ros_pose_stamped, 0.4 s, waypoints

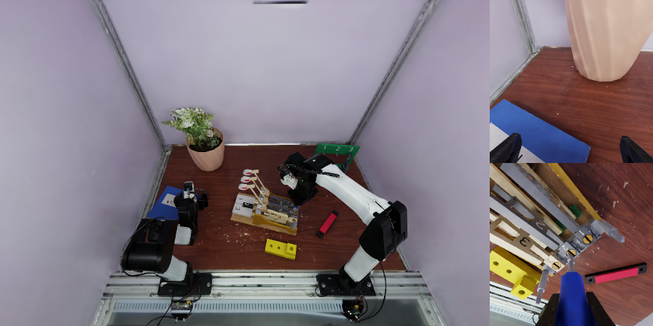R 269 -142 163, 3 0 -100, 54 -84 2, 23. L 358 325 95, 94 19 -28, 17 -98 -8, 86. Camera -123 67 884, 64 1 -77, 0 -100 -1
right_pose: {position: {x: 0.2686, y: -0.1423, z: 0.1628}, orientation: {x: 0.960, y: 0.281, z: 0.015, w: 0.006}}
right_gripper: {position: 0.0228}
left_pose: {position: {x: 0.3583, y: 0.3255, z: 0.0950}, orientation: {x: -0.798, y: -0.043, z: -0.596, w: 0.085}}
left_gripper: {position: 0.0862}

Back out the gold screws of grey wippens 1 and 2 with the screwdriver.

right_pose: {position: {x: 0.2678, y: -0.1442, z: 0.1595}, orientation: {x: 0.959, y: 0.284, z: 0.002, w: 0.006}}
right_gripper: {position: 0.0117}
left_pose: {position: {x: 0.3583, y: 0.3255, z: 0.0951}, orientation: {x: -0.798, y: -0.043, z: -0.596, w: 0.084}}
